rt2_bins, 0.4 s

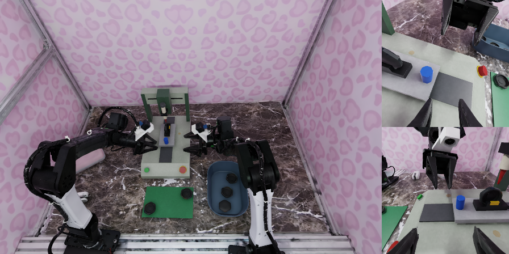R 394 -8 126, -10 99 -13, 100 10 -2, 67. L 372 133 120, 21 -83 -51, -92 -35 19, 35. Camera -123 -116 898, 62 10 -78, 12 -99 -3

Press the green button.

0 128 128 128 128 128 128 73 106 135 127 144 142 183 158
